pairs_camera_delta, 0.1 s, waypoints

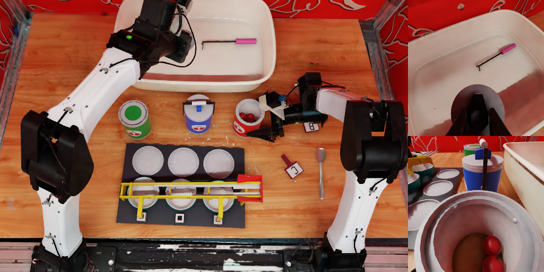R 126 -44 908, -96 13 25, -2 -92 39, 76. L -60 -247 831, 29 -35 89, 89 44 -12, 23. Camera 860, 3 -37 -93

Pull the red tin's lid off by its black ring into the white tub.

R: position x=+1 y=+0 z=+0 rotation rx=-0.1 ry=+0.1 rz=-0.1 grip=-41 | L: position x=-6 y=+10 z=+53 rotation rx=-1.6 ry=-0.5 rz=-0.8 grip=-23
